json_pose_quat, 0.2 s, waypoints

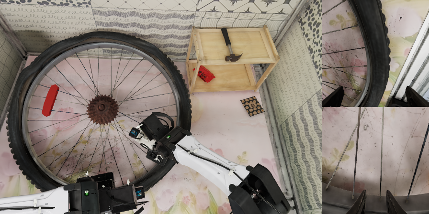R 265 -72 81, 25 13 -96, 88 -44 17, 32. L 96 77 116, 24 -1 -97, -95 -21 -23, 93. Camera 5 -56 881, 48 -3 -88, 2 -100 4
{"right": {"position": [0.265, -0.072, 0.081], "rotation": [0.011, 0.836, 0.529, 0.144], "gripper": 0.032}, "left": {"position": [0.096, 0.077, 0.116], "rotation": [0.069, -0.770, 0.627, -0.097], "gripper": 0.093}}

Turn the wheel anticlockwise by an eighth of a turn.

{"right": {"position": [0.276, -0.072, 0.056], "rotation": [0.008, 0.834, 0.527, 0.162]}, "left": {"rotation": [0.070, -0.770, 0.626, -0.097]}}
